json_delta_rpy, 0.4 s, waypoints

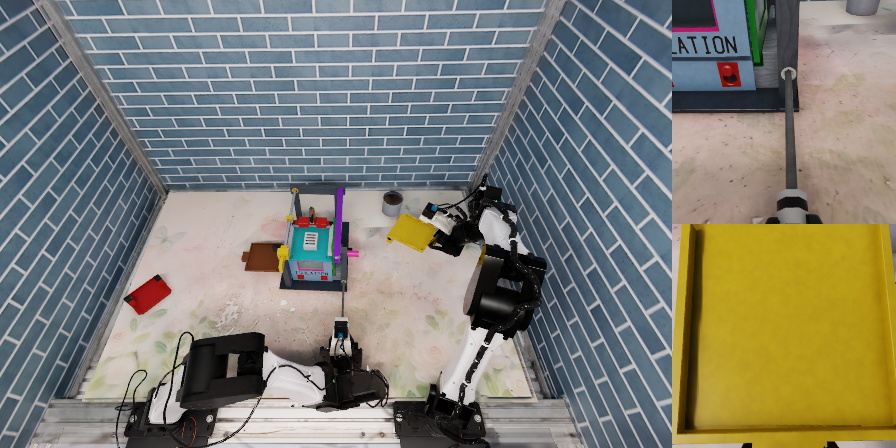R 427 -359 112, 36 45 -82, 83 -55 6, 30. L 200 -89 36, 96 -4 -27, -4 -100 0, 14. Camera -120 -86 875, 63 1 -78, 0 -100 -2

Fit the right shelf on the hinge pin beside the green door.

{"right": {"position": {"x": -17.1, "y": 101.3, "z": -13.5}, "rotation": {"roll": 2.2, "pitch": 3.4, "yaw": 31.0}, "grip": 0.00}, "left": {"rotation": {"roll": 0.0, "pitch": 0.1, "yaw": -0.1}, "grip": 0.12}}
